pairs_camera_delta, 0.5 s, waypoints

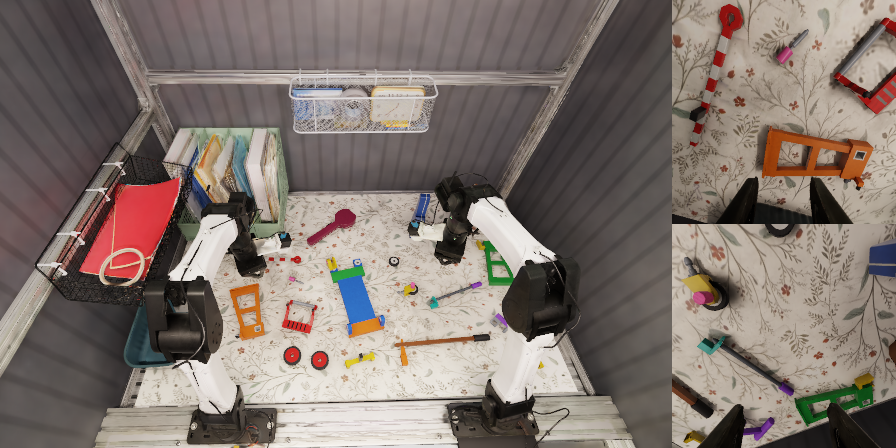R 309 80 897, 7 55 83, 37 -79 49, 57. L -217 122 878, 9 58 81, 40 73 -56, 35. Camera 894, 0 -63 -78

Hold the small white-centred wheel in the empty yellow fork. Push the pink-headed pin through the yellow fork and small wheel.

R: position x=-84 y=-2 z=+71 rotation rx=-3.9 ry=-15.3 rz=-35.5 grip=-1 | L: position x=+56 y=+6 z=+69 rotation rx=-0.9 ry=+24.9 rz=+28.8 grip=-1
